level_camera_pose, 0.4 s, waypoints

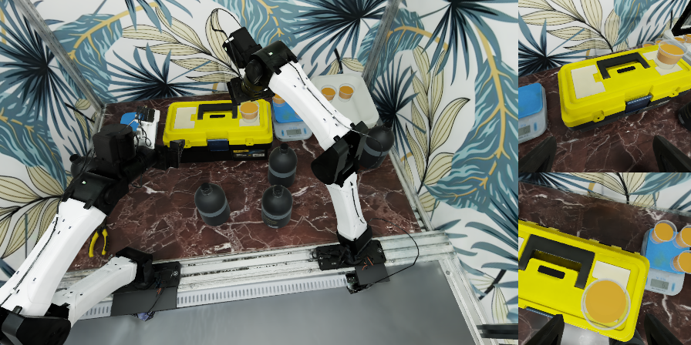R -43 565 601, -18 83 53, 94 0 33, 70. L -260 573 445, 24 47 85, 96 0 -28, 86. Camera 852, -2 86 51, 100 2 0
R489641400482583553594500533070 L435643361524547585596500472086

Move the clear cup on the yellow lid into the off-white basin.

R490642400483584552595499533069 L435643362525547585596500472086
